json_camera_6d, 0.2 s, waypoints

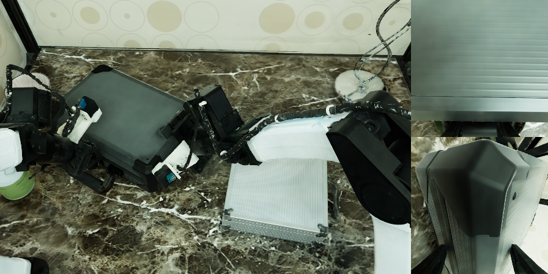R -75 16 792, -65 8 76, -55 -74 -40, 79. L -259 37 790, 29 12 95, 86 41 -32, 40. Camera 719, 0 -61 -79
{"right": {"position": [-0.075, 0.016, 0.792], "rotation": [-0.526, 0.673, -0.520, -0.550, -0.736, -0.395], "gripper": 0.079}, "left": {"position": [-0.259, 0.037, 0.790], "rotation": [0.425, -0.905, -0.012, 0.857, 0.407, -0.316], "gripper": 0.040}}

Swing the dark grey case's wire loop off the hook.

{"right": {"position": [-0.068, 0.023, 0.797], "rotation": [-0.540, 0.667, -0.513, -0.570, -0.738, -0.361], "gripper": 0.075}, "left": {"position": [-0.257, 0.037, 0.792], "rotation": [0.424, -0.905, -0.023, 0.854, 0.409, -0.321], "gripper": 0.040}}
